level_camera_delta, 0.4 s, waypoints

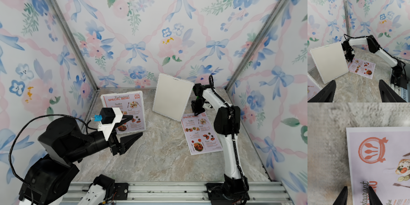R 314 784 533, 0 100 -3, 14 -3 -99, 32. L -65 371 199, 85 16 50, 50 0 -86, 69. Camera 797, 0 78 63, 100 0 0

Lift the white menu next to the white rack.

R499510505502499501468 L500500500500500500501
